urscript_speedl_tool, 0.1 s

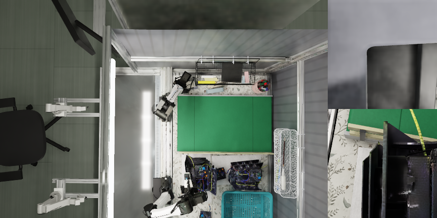R 131 1718 -406, 6 84 55, 98 -15 12, 3. L 121 1973 223, 24 97 6, 15 2 -99, 59. Camera 1993, -2 100 3, 100 2 0

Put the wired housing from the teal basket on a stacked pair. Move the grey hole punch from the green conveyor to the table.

speedl(in_tool([-0.007, -0.007, 0.009, 0.00, 0.00, 0.00]), a=5) # right
rq_move(255) # right
speedl(in_tool([0.000, 0.000, 0.000, 0.00, 0.00, 0.00]), a=5) # left
rq_move(204) # left
